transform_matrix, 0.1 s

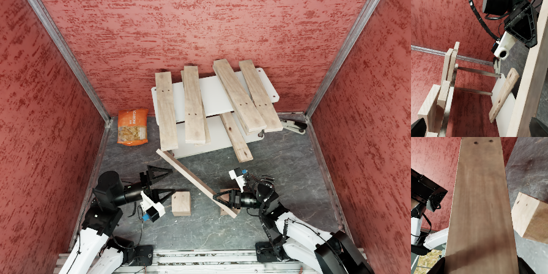R 172 -56 187, 15 98 -10, 35 -15 -92, 61. L 185 103 315, 30 -95 -12, -30 2 -95, 93. Camera -99 -18 1005, 56 0 -83, -3 -100 -2
right matrix: 0.923 0.353 0.151 0.172 -0.105 -0.146 0.984 -0.056 0.369 -0.924 -0.097 0.187; gripper: 0.061
left matrix: -0.905 -0.300 0.303 0.185 -0.325 0.024 -0.945 0.103 0.276 -0.954 -0.119 0.315; gripper: 0.093

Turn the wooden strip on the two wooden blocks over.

right matrix: 0.786 0.616 0.052 0.169 0.039 -0.133 0.990 -0.065 0.617 -0.776 -0.129 0.183; gripper: 0.047
left matrix: -0.763 -0.590 0.264 0.174 -0.369 0.063 -0.927 0.104 0.531 -0.805 -0.266 0.301
